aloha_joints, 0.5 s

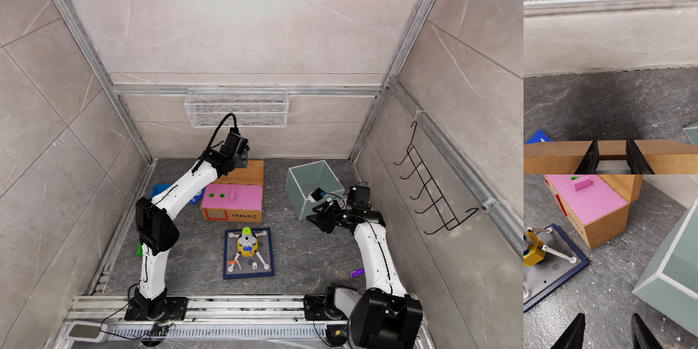R joints -11 64 51 -48 -43 -52, 271 -245 203, 48 60 -64, 78 -62 0, 41. L joints -34 120 120 -43 -24 -22, 503 46 266, 77 -4 -64, -5 -100 1, 24. Camera -131 -48 905, 65 -1 -76, 0 -100 1
[-0.589, 2.087, 2.086, -0.757, -0.418, -0.376, 0.25, -0.196, 1.122, 0.883, -0.831, -0.751, -0.903, 0.44]

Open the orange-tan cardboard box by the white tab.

[-0.554, 2.192, 2.152, -0.630, -0.410, -0.311, 0.22, -0.196, 1.122, 0.883, -0.831, -0.751, -0.903, 0.42]
